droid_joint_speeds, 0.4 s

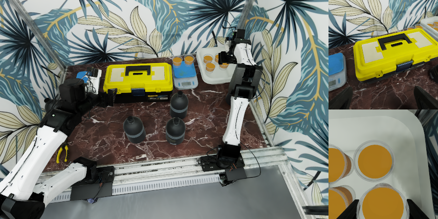R joints -18 138 127 -49 -6 -12, 568 -461 90, 48 -4 -88, -7 -100 1, 63. L joints -24 50 52 -29 -1 0, 289 184 279, 82 -33 -47, -38 -93 0, 86. Camera -181 -28 852, 51 -4 -86, -10 -99 -2

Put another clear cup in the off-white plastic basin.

[0.00, 0.00, -0.04, 0.04, 0.00, 0.00, 0.35, 0.00, 0.00, 0.00, 0.00, 0.00, 0.00, 0.04]
